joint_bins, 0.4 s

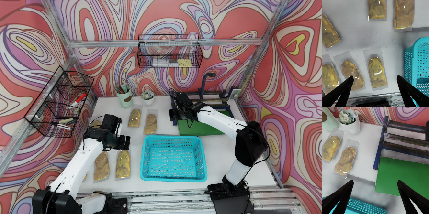R joints 30 96 78 -37 13 19, 401 -122 173, 61 7 -79, 10 -99 -1, 92. L joints -18 70 59 -57 -1 -4, 261 225 159, 35 -9 -93, -22 -98 1, 92. Camera -142 52 880, 65 -8 -75, -13 -99 -1

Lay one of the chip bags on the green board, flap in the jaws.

144 168 167 119 143 156 255 112 114 92 141 119 101 255
